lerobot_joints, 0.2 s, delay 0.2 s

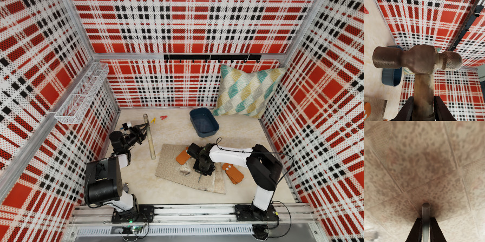R joints 51 107 66 -50 0 75, 203 -54 26, -1 0 -100, -42 -91 0, 8. L joints 14 88 31 54 53 -90, 393 258 220, 77 -64 -2, 4 1 100, 22. Camera -123 75 884, 64 -1 -76, -1 -100 1
{"right_j1.pos": 51.1, "right_j2.pos": 106.7, "right_j3.pos": 66.4, "right_j4.pos": -49.8, "right_j5.pos": 0.1, "right_j6.pos": 75.3, "right_grip.pos": 9, "left_j1.pos": 13.6, "left_j2.pos": 88.1, "left_j3.pos": 31.4, "left_j4.pos": 54.4, "left_j5.pos": 52.9, "left_j6.pos": -90.2, "left_grip.pos": 26}

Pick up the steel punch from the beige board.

{"right_j1.pos": 51.3, "right_j2.pos": 96.6, "right_j3.pos": 65.2, "right_j4.pos": -49.8, "right_j5.pos": 3.3, "right_j6.pos": 66.6, "right_grip.pos": 0, "left_j1.pos": 13.6, "left_j2.pos": 88.1, "left_j3.pos": 31.4, "left_j4.pos": 54.5, "left_j5.pos": 52.9, "left_j6.pos": -90.2, "left_grip.pos": 0}
